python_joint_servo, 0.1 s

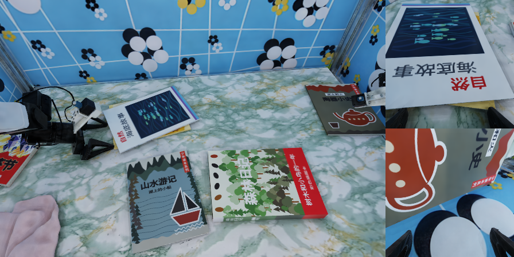R joints -30 128 96 -21 -1 -116, 489 -591 57, 51 -30 -80, 84 1 54, 93. L joints 10 134 87 -25 57 70, 478 244 13, 29 -79 -53, -94 -34 0, 93. Camera 21 3 542, 65 -2 -76, -7 -100 -3
right.servo_j([-0.528, 2.243, 1.672, -0.366, -0.010, -2.024])
right.gripper.move(0.093)
left.servo_j([0.175, 2.346, 1.518, -0.438, 0.991, 1.226])
left.gripper.move(0.093)

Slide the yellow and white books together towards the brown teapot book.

right.servo_j([-0.527, 2.245, 1.663, -0.353, -0.009, -2.023])
left.servo_j([0.079, 2.291, 1.344, -0.205, 0.920, 1.016])
